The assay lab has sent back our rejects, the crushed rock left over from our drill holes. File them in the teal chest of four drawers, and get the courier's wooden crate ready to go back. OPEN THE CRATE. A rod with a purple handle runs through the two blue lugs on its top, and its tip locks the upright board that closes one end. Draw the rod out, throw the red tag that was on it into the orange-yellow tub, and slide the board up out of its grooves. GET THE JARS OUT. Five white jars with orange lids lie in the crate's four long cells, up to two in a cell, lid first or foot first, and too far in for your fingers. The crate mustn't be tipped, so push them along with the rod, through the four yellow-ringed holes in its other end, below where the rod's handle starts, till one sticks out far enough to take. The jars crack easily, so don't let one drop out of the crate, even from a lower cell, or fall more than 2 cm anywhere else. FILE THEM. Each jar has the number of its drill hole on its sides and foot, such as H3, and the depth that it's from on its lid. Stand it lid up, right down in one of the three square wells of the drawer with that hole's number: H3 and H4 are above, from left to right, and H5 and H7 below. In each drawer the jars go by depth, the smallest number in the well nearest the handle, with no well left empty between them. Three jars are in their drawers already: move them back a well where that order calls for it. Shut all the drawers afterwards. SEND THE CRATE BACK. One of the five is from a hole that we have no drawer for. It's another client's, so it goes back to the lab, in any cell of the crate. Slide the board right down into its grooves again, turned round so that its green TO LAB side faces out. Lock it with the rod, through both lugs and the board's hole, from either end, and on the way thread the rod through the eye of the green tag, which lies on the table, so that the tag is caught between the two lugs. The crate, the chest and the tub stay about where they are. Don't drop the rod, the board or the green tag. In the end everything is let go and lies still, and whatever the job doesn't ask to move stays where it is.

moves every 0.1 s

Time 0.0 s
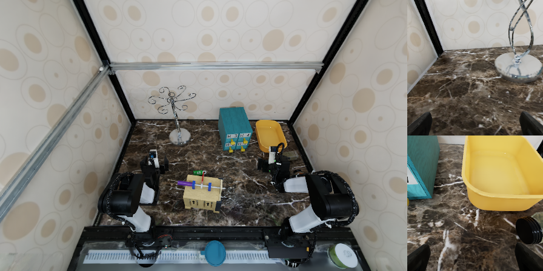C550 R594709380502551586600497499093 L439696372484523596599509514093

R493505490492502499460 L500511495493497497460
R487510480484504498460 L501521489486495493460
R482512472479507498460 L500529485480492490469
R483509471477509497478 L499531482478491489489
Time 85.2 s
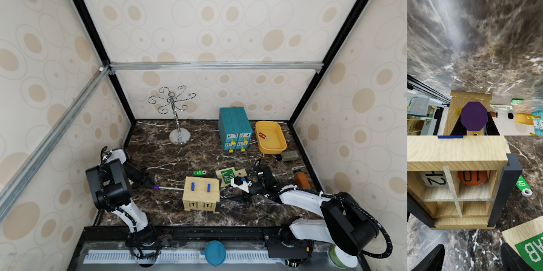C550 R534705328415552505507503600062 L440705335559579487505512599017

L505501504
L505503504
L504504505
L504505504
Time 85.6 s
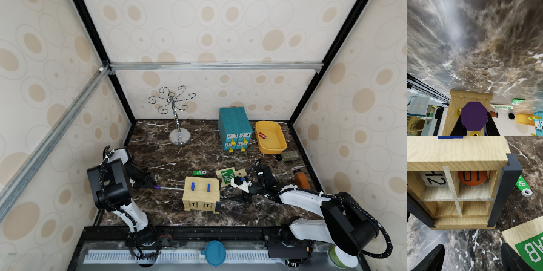C550 R534705328415552505507503600062 L442705335559579486506513599017

L504505504
L504505503
L503504502
L503504502502501502490
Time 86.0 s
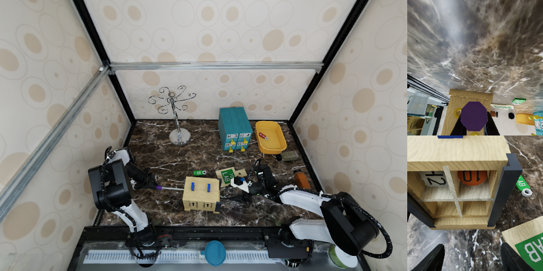C550 R534705328415552505507503600062 L444706334560579486505513599017

L503503501502501502490
L503502502502501502490
L503501503502501502490
L501501503
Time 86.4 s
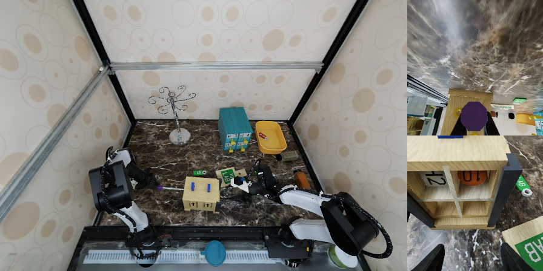C550 R534705328415552505507503600062 L445705334560579487505513599017

L502502503
L502503503
L503503503
L500500500500500500490
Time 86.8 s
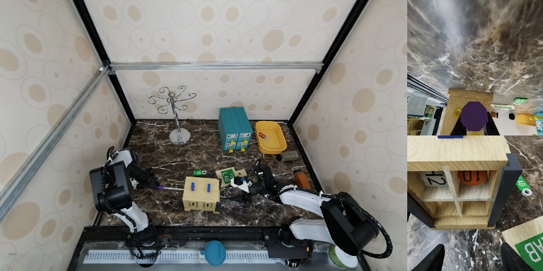C550 R534705328415552505507503600062 L446705334559579487505513599017

L500500500
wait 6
L509501503501499500490
L518503506503498499490
L524503506503499499490
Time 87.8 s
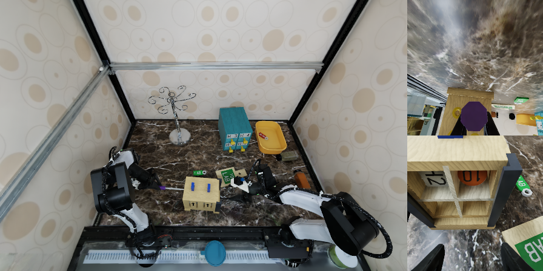C550 R534705328415552505507503600062 L449705334560579487505513599017

L525502506503499500490
L523502506
L523502506502498500490
L522502505
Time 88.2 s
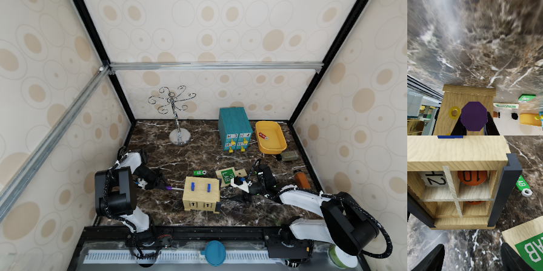C550 R534705328415552505507503600062 L457706334559579487506512599017

L520502506
L515502506502498500490
L513502506503498500490
L511502506503499500490
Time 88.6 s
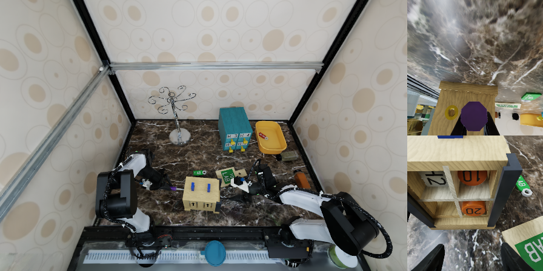C550 R534705328415552505507503600062 L462706333559580487506512599017

L511502506
L510502506
L507502506
L506501504501500501490
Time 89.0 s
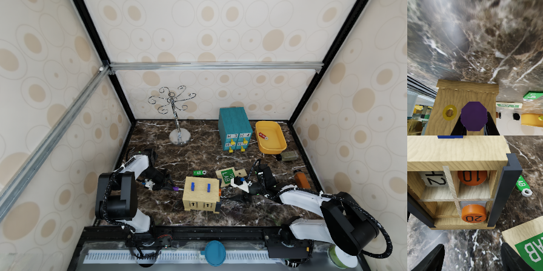C550 R534705328415552505507503600062 L465706333559580487506512599017

L507500502
L506500502501501502490
L503501503
L501502503
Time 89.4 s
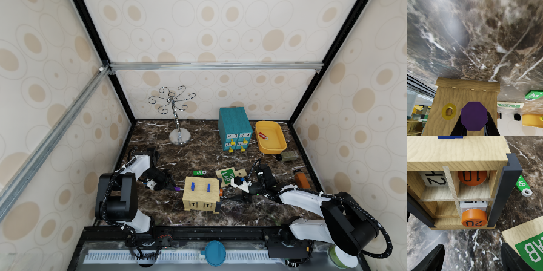C550 R534705328415552505507503600062 L467706333559580486506512599017

L500502503
L500502503
L500502503
L499502503
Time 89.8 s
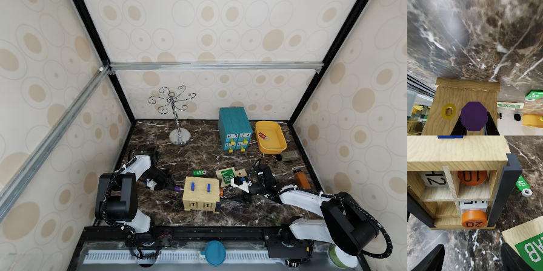C550 R534705328415552505507503600062 L467706333558580486506512599017

L499501503
L498501503
L499501503
L499501502
L499501502
L499500502
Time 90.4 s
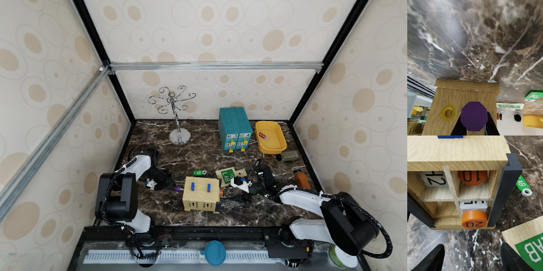C550 R534705328415552505507503600062 L467706333558581487507512599017

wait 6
R493504501
R487507502
R484509504
R488505505
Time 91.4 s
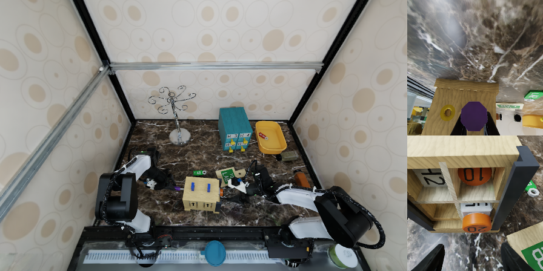C550 R532708327415553502506505600062 L467706334557581487507511599017

R490502507502502501500
R491501507503502501500
R490503505
R491503505
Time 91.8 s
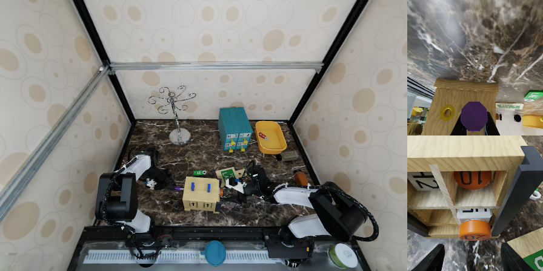C550 R529709328415552503506504600062 L467706334557581487507511599017

R491503505
R491503505
R491502505
R493501505
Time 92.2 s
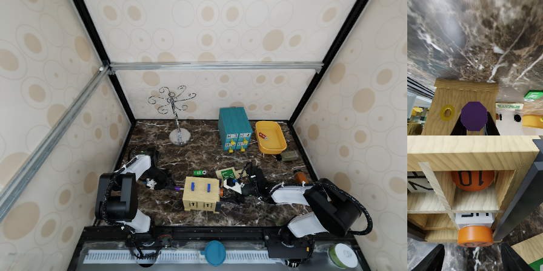C550 R527711328415552503506505600062 L467706334557581487507511599017

R495499505
R496498505
R497498504
R497498504501501500495
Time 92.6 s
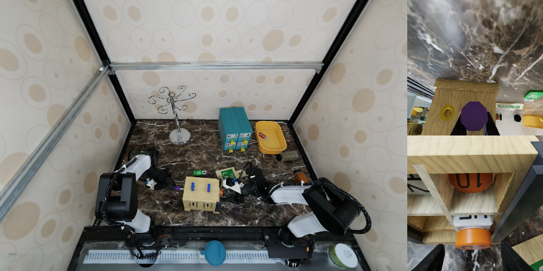C550 R527711329415552504507504600061 L467706334557581487507511599017

R497499504501501500495
R498499503501501500490
R498498503501501500490
R499498502501501500490
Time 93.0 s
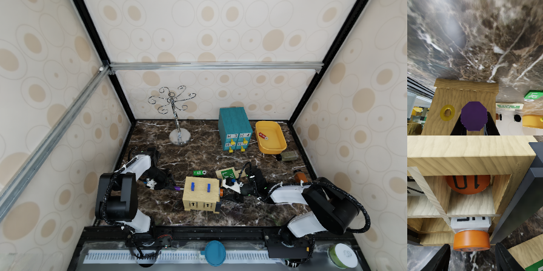C550 R526711329415552505508503600048 L467706334557581487507511599017

R499498501501500500490
R500499501500500500490
R500499500500500501490
R500499500500500500490
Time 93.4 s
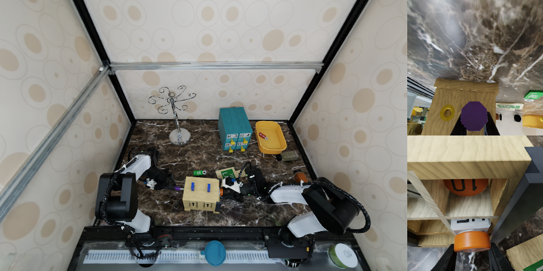C550 R526710330415552505508503600036 L467706334557581487507511599017

R500500499500500500490
R500500499500500500495
R500500499500500500495
R500500499500500500495
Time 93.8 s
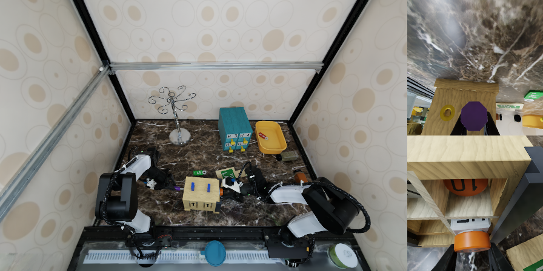C550 R526710330415552505508503600036 L467706334557581487507511599017

R500500500500500500505
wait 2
R512503491497498500500 L492500498499501500490
R524506482493495500500 L484500496498501501490
R533509473490493499500 L478500494497502501490
R538505478494495500500 L471499495497502502490
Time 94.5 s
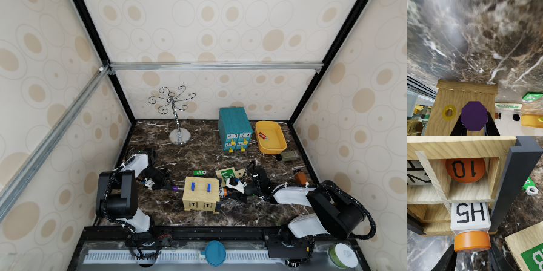C550 R532710329415553505509505599036 L463706334559580486506513599017

R537502485498497501500 L468499497499504504490
R526502485498497502500 L467499496499504504490
R513502486498496502500 L468500496499504503490
R514503483494495494500 L468501496499503503490
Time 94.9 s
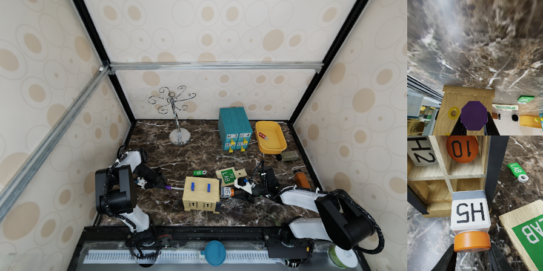C550 R540711328416553507511505599036 L454706335558580486507513599017

R522504484491496487500 L469501496499503503490
R529502485490497481500 L472501496500503503490
R534504488489499477500 L474501497499503503490
R535501496492499475500 L476501496499503502490
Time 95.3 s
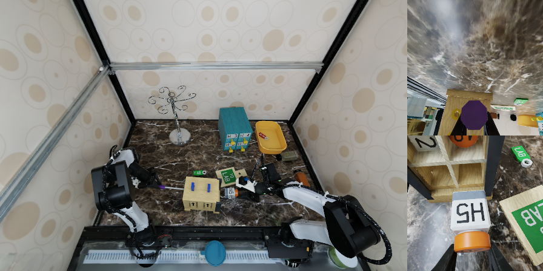C550 R546709328425566503511508599036 L447706335558580486507512599017

R535497505495499474500 L478502496499503502490
R528495506497498480500 L483501495499502503490
R528496508497497479500 L487502498500501502490
R531499507496497476500 L490503501501500501490
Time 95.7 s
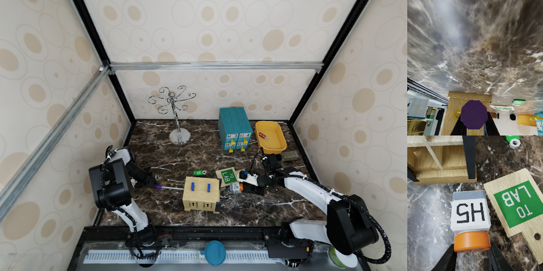C550 R553706334440580505512503599036 L443706336559580486507512599017

R534496512495496473500 L491503500
R536493515496496472500 L493502500
R539494513495496471500 L494501500
R541495509493496470500 L494501500
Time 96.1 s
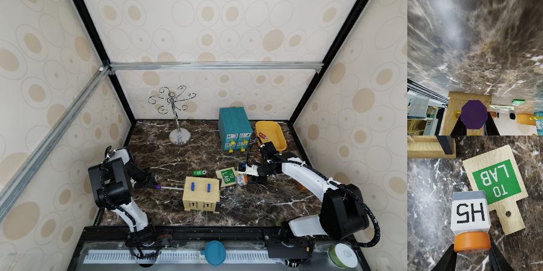C550 R561701344462592506510497599036 L442707336560579486507512599017

R542495507492496470500 L494501500
R543493508492496470500 L494501500
R543493508492496469500 L495501500
R543492508491496469500 L496501500
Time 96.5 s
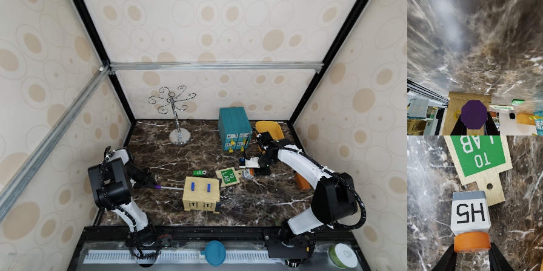C550 R570697353487599506507495600036 L442707336560579487507511599017

R542492509491496469500 L496501500
R541492509491495469500 L497501500
R541494511491495469500 L497501500
R542496512491496469500 L498501500
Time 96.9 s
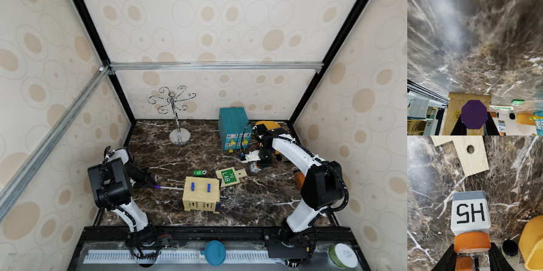C550 R579694362513599506504494600036 L442707336560579487507511599017

R541500514491496469500 L498501500
R541503516491496468500 L498501500
R538508517492497471500 L498501500
R533511515492498475500 L498501500
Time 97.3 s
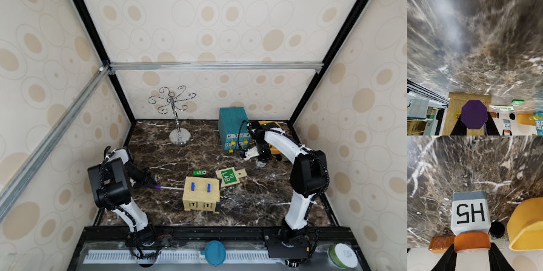C550 R586696371537593505501494600036 L442707336559579487507511599017

R529511511493498479500
R522506504493498484500
R516507498494498489500
R511509496494499493500
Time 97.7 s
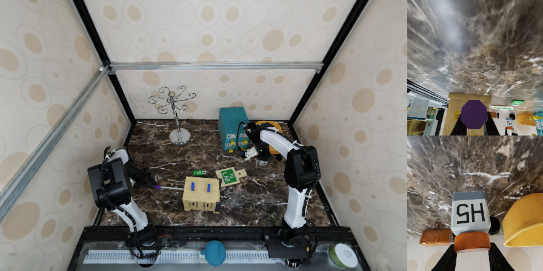C550 R590699375547588505500495600036 L442707336559579487507511599017

R508513495494499494500
R508516493492499495500
R508516492492499495500
R508515490492500495500
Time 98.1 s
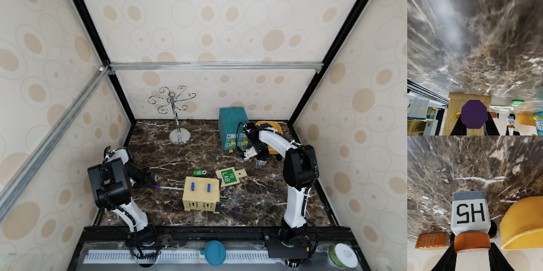C550 R589701377547588506500494600036 L441707336559579487507511599017

R508516489492500495500
R508517488491500495500
R508516487491499495500
R508512487491499495500
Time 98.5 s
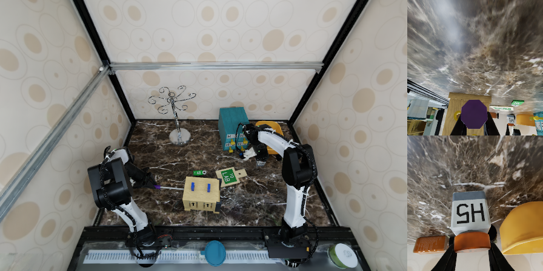C550 R589704378547588505500494600036 L441707336559580487507512599017

R508509486491499495500
R508508486492499495500
R508508486492499495500
R509508486491499495500
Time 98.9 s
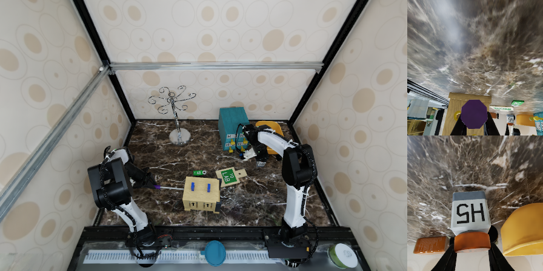C550 R589705377548588504500495600036 L441707336559580487507512599017

R508506488492499495500
R506503490494500496500
R505500492496500497500
R503498495497500499500
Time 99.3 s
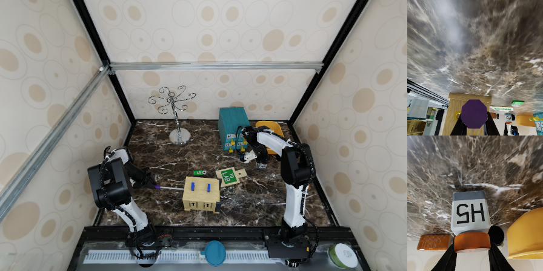C550 R591706375551586500499500600036 L441707336559580486507512599017

R502499497
hold
hold
hold
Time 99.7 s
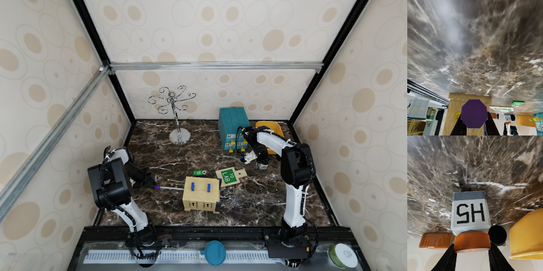C550 R591706374551586499499502600036 L441707336559580486507512599017

hold
R499503503501500501500 L495500499500501500490
R498506505502500501500 L490500498499502501490
R498510503 L485500499
R499513501501500500500 L485499500
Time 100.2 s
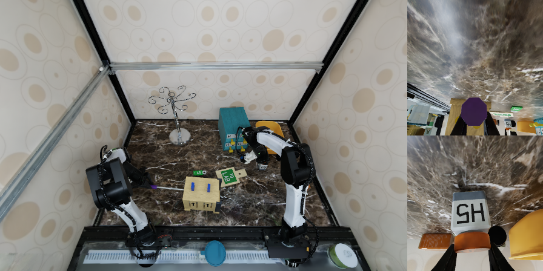C550 R591707374551586499499502600036 L435708336552584486507512599018

R500512500 L489499501499501495490
R499508502 L498495502500499489490
R499508502501500501531 L508493501500499487490
R498508502500500502531 L516491500500499486490
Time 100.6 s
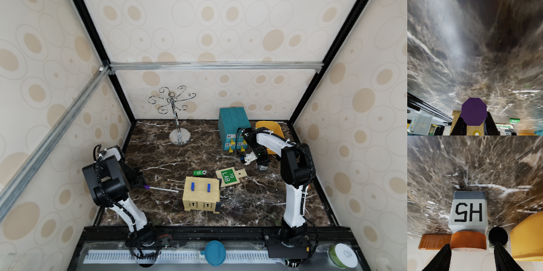C550 R592708373552585499499502600056 L427710337546587486508512599017

R498508502500500502518 L522490499500499486490
R497506503 L524490499499498485490
R497505502 L524490499499497485490
R498504501 L524490499499497485490
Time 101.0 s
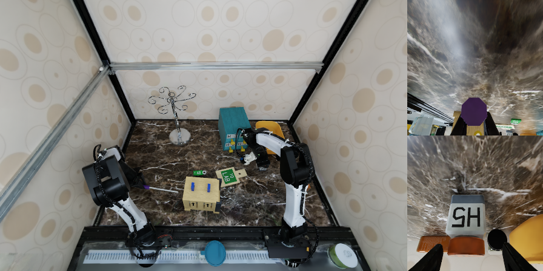C550 R591709374552586499499501600065 L427710337547587485509512599017

R498503500 L527479496498497484490
L527470494497497485490
L525466493497496487490
L522469494498496489490
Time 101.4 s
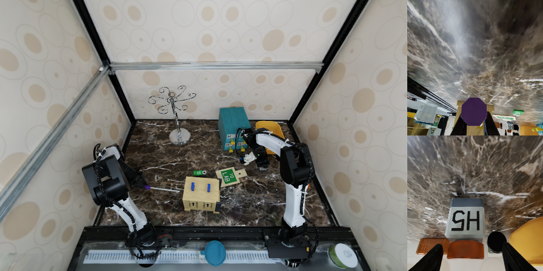C550 R591710374550586499499501600065 L429705335552583482509516598017

L520470498500496490490
L518471502502496492490
L517473505503496493490
L517475504503496493490
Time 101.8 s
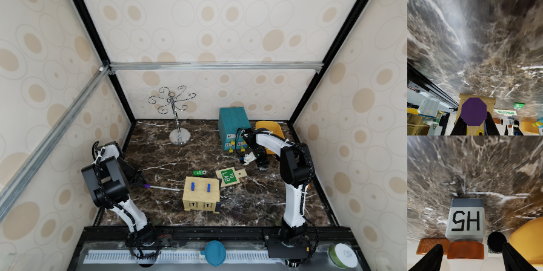C550 R591710374550586499499501600065 L430701334553583481510516598017

L517476504503496493490
L516478504503495493490
L515481504503495493490
L516485504503495493490
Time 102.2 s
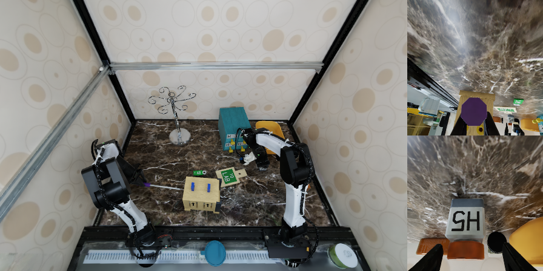C550 R591710374550586499499501600065 L431698335552583482510515598017

L517489505504496494490
L516490505503496494490
L515490505503495494490
L514491504503495494490
